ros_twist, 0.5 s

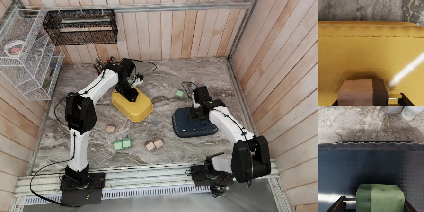R 266 -259 93, 39 3 -92, 6 -100 0, 62. L 405 77 91, 9 -13 -99, -73 -69 3, 62. Camera -188 -47 948, 52 -3 -85, -7 -100 -1

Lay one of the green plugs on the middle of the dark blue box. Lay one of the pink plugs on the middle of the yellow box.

right_twist: {linear: {x: 0.001, y: -0.001, z: 0.000}, angular: {x: 0.00, y: 0.00, z: -0.01}}
right_gripper: {position: 0.022}
left_twist: {linear: {x: 0.000, y: 0.001, z: 0.001}, angular: {x: -0.01, y: -0.01, z: 0.00}}
left_gripper: {position: 0.022}
